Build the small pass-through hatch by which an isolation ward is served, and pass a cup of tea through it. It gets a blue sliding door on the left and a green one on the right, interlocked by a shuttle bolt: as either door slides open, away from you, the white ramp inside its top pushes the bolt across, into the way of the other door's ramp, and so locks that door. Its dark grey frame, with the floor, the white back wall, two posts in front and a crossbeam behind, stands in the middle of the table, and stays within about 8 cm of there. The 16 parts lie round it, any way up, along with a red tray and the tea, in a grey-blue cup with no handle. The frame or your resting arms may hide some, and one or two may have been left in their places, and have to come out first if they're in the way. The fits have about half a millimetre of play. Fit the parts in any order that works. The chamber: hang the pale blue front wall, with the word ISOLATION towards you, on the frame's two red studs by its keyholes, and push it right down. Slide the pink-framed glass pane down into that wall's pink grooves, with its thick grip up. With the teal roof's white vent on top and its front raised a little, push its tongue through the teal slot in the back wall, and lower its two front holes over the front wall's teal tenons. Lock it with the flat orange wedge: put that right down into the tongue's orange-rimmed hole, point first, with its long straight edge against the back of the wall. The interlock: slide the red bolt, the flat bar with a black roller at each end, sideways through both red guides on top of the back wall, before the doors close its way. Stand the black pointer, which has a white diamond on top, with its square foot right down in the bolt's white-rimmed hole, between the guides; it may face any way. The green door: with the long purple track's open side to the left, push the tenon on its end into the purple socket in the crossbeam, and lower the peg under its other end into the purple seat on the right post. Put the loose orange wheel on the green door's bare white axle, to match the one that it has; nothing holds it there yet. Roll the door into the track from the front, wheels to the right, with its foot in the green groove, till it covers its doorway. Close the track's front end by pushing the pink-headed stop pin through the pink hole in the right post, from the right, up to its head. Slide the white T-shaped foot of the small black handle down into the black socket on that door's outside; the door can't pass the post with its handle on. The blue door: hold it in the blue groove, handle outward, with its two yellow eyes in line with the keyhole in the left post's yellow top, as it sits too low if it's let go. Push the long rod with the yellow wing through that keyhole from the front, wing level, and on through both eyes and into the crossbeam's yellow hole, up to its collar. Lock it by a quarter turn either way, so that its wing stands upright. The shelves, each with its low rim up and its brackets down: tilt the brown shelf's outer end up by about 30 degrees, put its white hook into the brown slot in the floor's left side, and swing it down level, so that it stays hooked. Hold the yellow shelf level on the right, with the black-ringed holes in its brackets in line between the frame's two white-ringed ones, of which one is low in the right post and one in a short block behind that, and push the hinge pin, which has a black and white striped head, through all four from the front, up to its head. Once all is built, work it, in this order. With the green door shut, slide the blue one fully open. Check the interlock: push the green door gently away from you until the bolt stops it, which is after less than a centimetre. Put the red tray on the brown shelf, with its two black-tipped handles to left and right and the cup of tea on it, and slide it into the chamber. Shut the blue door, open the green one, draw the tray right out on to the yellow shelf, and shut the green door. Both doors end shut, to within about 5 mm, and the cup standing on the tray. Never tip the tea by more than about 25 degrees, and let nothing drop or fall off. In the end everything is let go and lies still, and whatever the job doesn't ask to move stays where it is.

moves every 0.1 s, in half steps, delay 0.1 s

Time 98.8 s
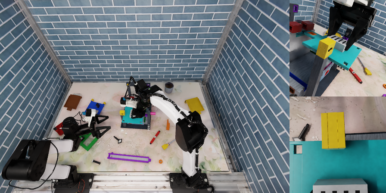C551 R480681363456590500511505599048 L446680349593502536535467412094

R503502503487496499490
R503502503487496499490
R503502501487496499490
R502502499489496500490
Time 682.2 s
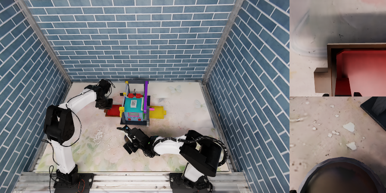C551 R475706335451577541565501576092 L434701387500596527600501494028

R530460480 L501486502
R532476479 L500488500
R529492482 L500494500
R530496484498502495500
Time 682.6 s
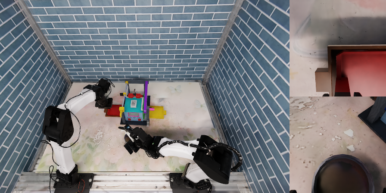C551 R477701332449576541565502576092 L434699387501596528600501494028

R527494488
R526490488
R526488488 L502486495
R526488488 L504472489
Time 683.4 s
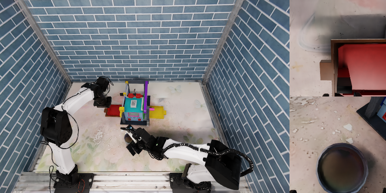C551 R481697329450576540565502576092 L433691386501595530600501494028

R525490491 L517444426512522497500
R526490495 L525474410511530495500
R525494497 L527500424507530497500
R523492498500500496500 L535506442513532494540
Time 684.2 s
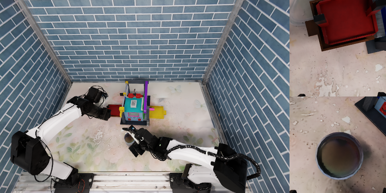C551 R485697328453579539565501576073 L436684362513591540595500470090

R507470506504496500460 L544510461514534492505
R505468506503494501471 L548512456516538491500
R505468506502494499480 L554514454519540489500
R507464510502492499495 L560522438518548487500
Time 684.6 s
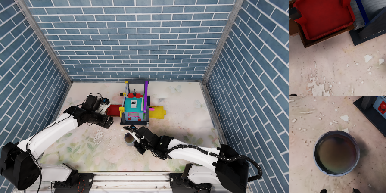C551 R486695329453580538564501577024 L441687353522587543589500454094

R509466509502492499500 L565518435519550485500
R510466508502490499500 L569512445521550484500
R512466508500488500500 L571514444520552482500
R514458511500486500500 L575514447520552482500
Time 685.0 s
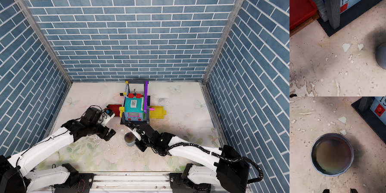C551 R487692331453581535562502579024 L448692340539582543573501432094

R517452512499484498500 L577512448520550480500
R527438521497478499500 L582508452519548478500
R538430527495472498500 L583506456517546475500
R531446515495474498500 L565498473512534479500
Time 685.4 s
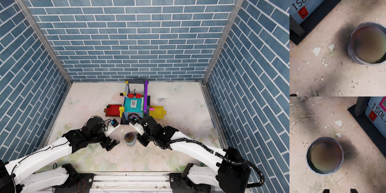C551 R491685336452582532559503581024 L456695332552576538558501419094

R534454507494468501500 L552494485510524482500
R540462502489462500500 L544490491509518485500
R554454517488462503500 L543498487507518486500
R536460508491466504500 L534502487504516489500
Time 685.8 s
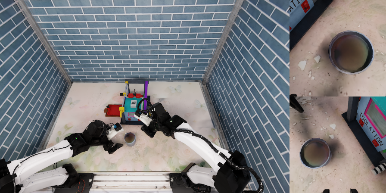C551 R498676343448582525551506586024 L461695330560571537551502414094

R533466500492462510500 L527500492503512492500
R538470501491458515500 L522498495501508493500
R537470505493464514500 L521500493500508496500
R533472509497464519500 L518502492498508496500
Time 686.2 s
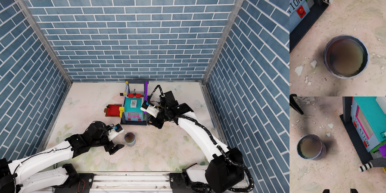C551 R506672350442580517541511590024 L462695330562570537549502413094

R528474505497462523500 L516502493498508496500
R529480511499464527500 L513502494498506496500
R530482517502468530500 L509502496
R522486510503470531500 L505502498
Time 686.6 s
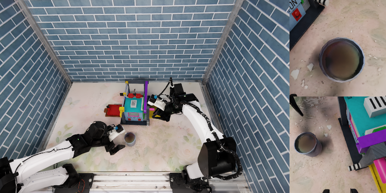C551 R512670356434574509528514595024 L464695330564569535547501412094

R519486513506472532500
R521492521509476533500
R521496528510478537500
R525508535512480541500
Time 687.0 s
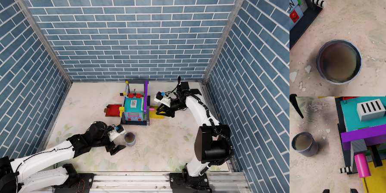C551 R518673363423564505517513598024 L464696329564569534546501411094

R526514543515482544500
R517508532513486538500
R508508527514490535500
R501504522515492533500
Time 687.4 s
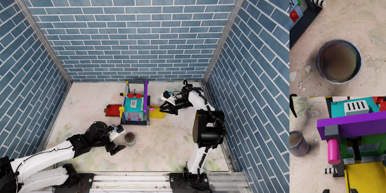C551 R522679370415552503509509599024 L464696329564569534546501411094

R500506524512494532500
R503508525511498528500
R503504521509498525500
R501494513506500519500
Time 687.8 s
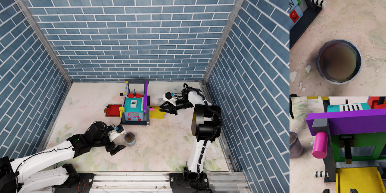C551 R522683374410544504507505600024 L464696329564569534546501411094

R498492510506500517500
R494492507503500516500
R490496507500500515500
R487500506498500516500
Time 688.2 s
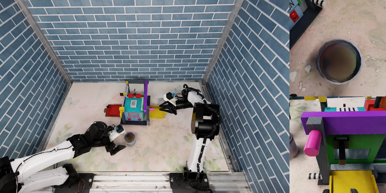C551 R522684376409540505506501600024 L464696329564569534546501411094

R487500506498500516500
R486498504498500514500
R488498499492500512500
R490496493492500510500
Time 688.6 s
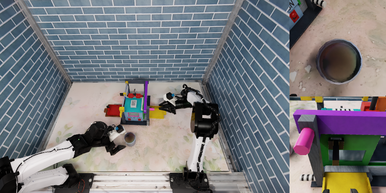C551 R521685378408538507506497600024 L464696329564569534546501411094

R493496490490500511500
R495496489489500509500
R495496489487500510500
R495496489487500510500
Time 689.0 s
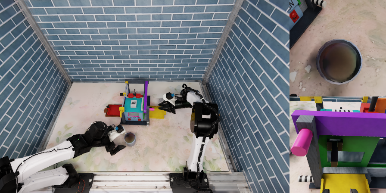C551 R521685379407537507506497600024 L464696329564569534546501411094

R495496489488500508500
R496494491494500505500
R498494495
R498498496
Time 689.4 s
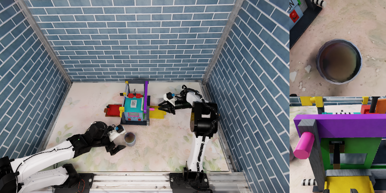C551 R521684378406534505506501600024 L464696329564569534546501411094

R500500496
hold
hold
L506506504
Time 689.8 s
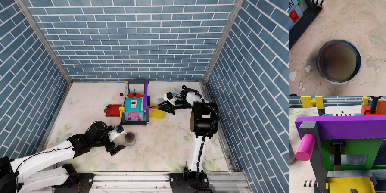C551 R521684377406534505506502600024 L464696329564569534546501411094

L510512507
L516516510
L519512513
L524510515
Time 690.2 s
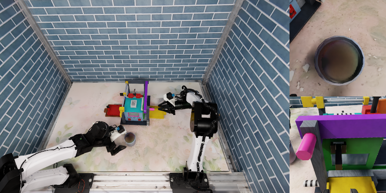C551 R521685377406534505506502600024 L465700330563571532546500411094

L527508516505498496500
L527510516505498496500
L528510518505496496500
L529512520504496494500
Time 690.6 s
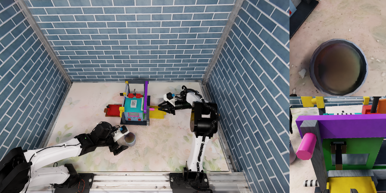C551 R521685377406534505506502600024 L468703331562571532545501411094

L531514521504496494500
L531512521506496493500
L531508519506498493500
L528502518506498493500
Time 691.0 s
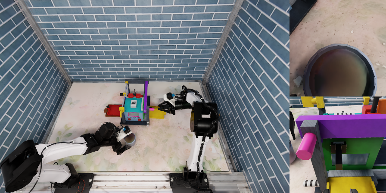C551 R521685377406534505506502600024 L471707333562572532545501411094

L523498516505496491500
L522496514503496492500
L522496514504498494500
L521500512504498494500
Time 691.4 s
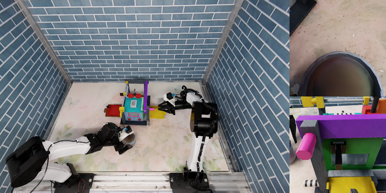C551 R521685377406534505506502600024 L473709334563571533546501411094

L524500513504498494500
L521492512504498494500
L517488512504498494500
L514484511504496494500
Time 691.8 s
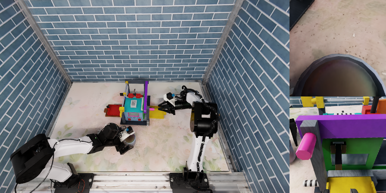C551 R521684377406534505506502600024 L474711334562571532545501411094

L514484511504496494500
L514484511504498494500
L514484511504498494500
L513486509504498494500
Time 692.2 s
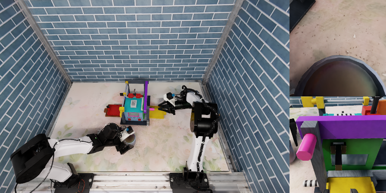C551 R521684377406534505506501600024 L474710335563570533546501411094

L512488508
L509492505
L503496503
L501498502
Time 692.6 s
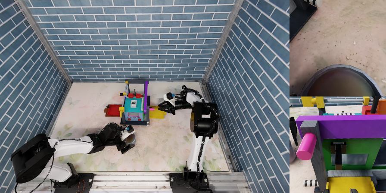C551 R521684377406534505506501600024 L476709336564569535547501412094

hold
L500500500498500501460
L497502499498500501460
L497502499498500501460
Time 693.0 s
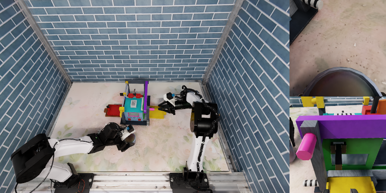C551 R521684377406534505506501600024 L476709336564568535547501412068

L497502499499500503460
L497504499498500501460
L497504499498500501460
L497502499
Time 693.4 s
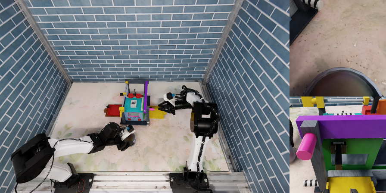C551 R521684377406534505506501600024 L476709336564568535547501412068

L498502496
L498502496
L498504496
L498504496
L498504496
L498502496
L498502496
L499502498
hold
L499502498
L499502498
L498502496
L499488498
L500474496
L497454499
L497436503
L492408512505500496490
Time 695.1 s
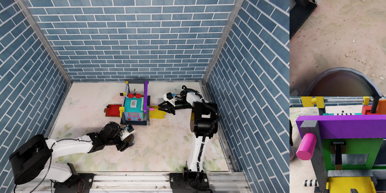C551 R521684377406534505506501600024 L474706334561573531547499412068

L491386519509502491490
L459378532511502491490
L431384538512502492490
L418410537509506496490
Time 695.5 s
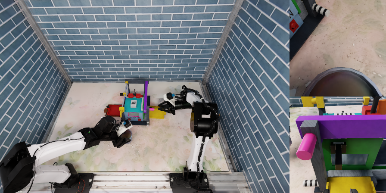C551 R521684377406534505506501600024 L466691339561571534550499413068

L424432532508512499490
L435446525507518497490
L441450529509520496490
L445446538513524494490
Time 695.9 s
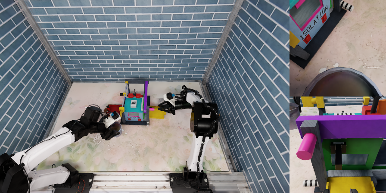C551 R521684377406534505506501600024 L453687344560573532550497414068

L452442544515526493490
L459448554513528494490
L465454558512528492490
L470458560512528492490
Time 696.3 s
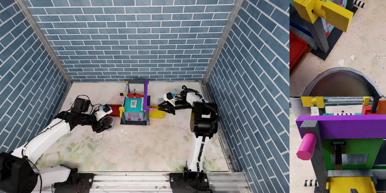C551 R521684377406534505506501600024 L443682353562573530546497411068

L482458567512528492490
L494456573512526492490
L500456577512524492490
L513460577512522492490
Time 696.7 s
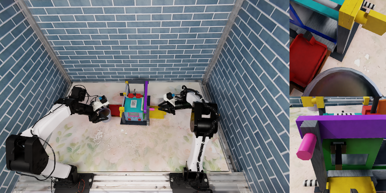C551 R521684377406534505506501600024 L440679366564572525538498408068

L523462575510520493490
L530464572509518491490
L535472568507514492490
L534480557507510492490
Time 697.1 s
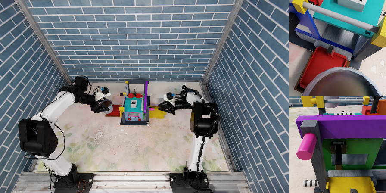C551 R521684377406534505506501600024 L441676380566572522533499406068

L536484545506510493490
L532494532506508493490
L527498525507506492490
L522502521507504492490
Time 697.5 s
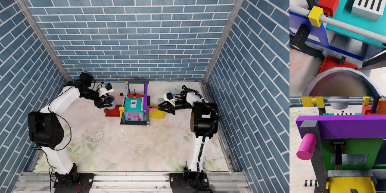C551 R521684377406534505506501600024 L444678385566572520531498405068

L521498521509504491490
L519502518507504492490
L517504514507504492490
L516506510507504492490
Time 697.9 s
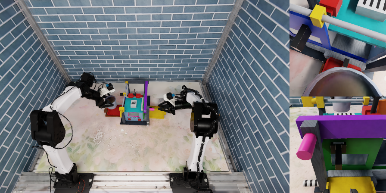C551 R521684377406534505506501600024 L445680387566572521531499405068

L515510509506504493490
L514510507506506493490
L514504507506506493490
L516500506506506493490
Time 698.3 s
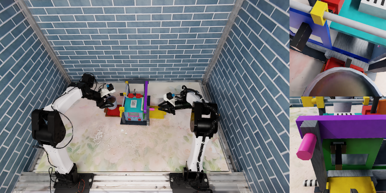C551 R521684377406534505506501600024 L445682387566572521531499405068

L515496504506504493490
L515494504506504493490
L514494502506506493490
L514494502506506493490
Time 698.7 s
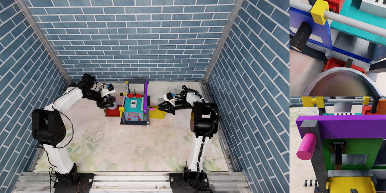C551 R521684377406534505506501600024 L445682388566572522531499405068

L512494501506504493490
L510496502504504494490
L504496500
L503494501
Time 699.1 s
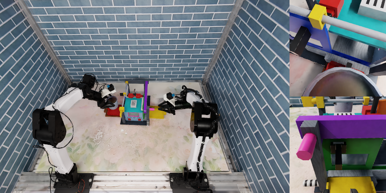C551 R521684377406534505506501600024 L447682388569569521530500405068

L501496502
hold
hold
hold
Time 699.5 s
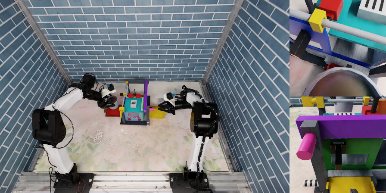C551 R521684377406534505506501600024 L447682388569569521529500404068

L501508502
L501520502
L501536502
L500550500
L501540502
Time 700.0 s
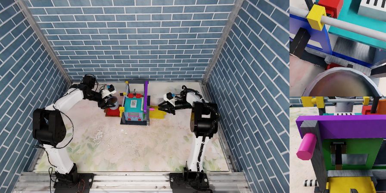C551 R521684377406534505506501600024 L447685388569569521529500404068

L502538504
L501532506
L502534504
L502528504
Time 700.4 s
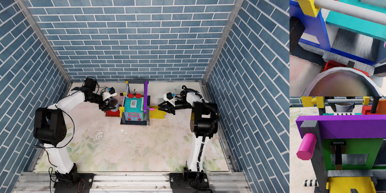C551 R521684377406534505506501600024 L447691388569569522529501404068

L501526502
L501524502
L500526500
L500528500
